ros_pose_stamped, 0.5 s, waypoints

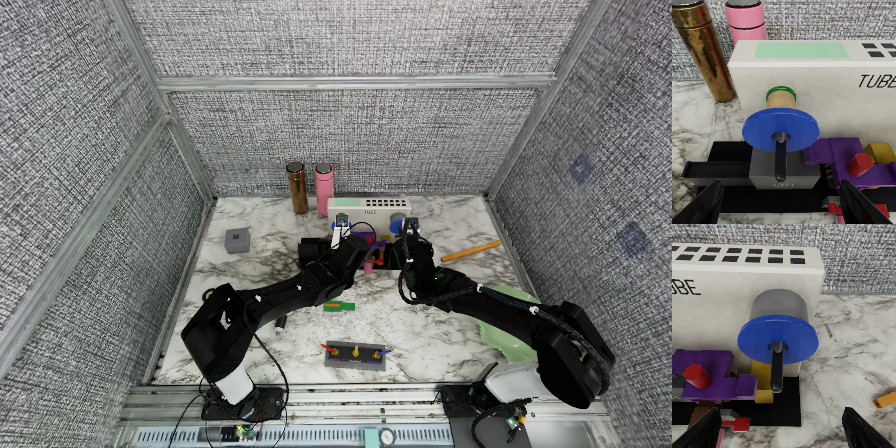R 375 -133 181, 89 -2 -46, -1 -100 1, 81. L 388 46 188, 91 -3 -41, -3 -100 0, 79. Camera -118 64 887, 63 0 -78, -1 -100 -1
right_pose: {position: {x: 0.3753, y: -0.1332, z: 0.1812}, orientation: {x: 0.854, y: -0.003, z: 0.520, w: 0.010}}
right_gripper: {position: 0.0810}
left_pose: {position: {x: 0.3880, y: 0.0462, z: 0.1884}, orientation: {x: 0.841, y: -0.011, z: 0.541, w: 0.008}}
left_gripper: {position: 0.0792}

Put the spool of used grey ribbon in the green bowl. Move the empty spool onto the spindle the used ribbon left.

right_pose: {position: {x: 0.3834, y: -0.1297, z: 0.1898}, orientation: {x: 0.840, y: -0.016, z: 0.542, w: 0.005}}
right_gripper: {position: 0.0822}
left_pose: {position: {x: 0.3880, y: 0.0462, z: 0.1883}, orientation: {x: 0.841, y: -0.011, z: 0.541, w: 0.008}}
left_gripper: {position: 0.0799}
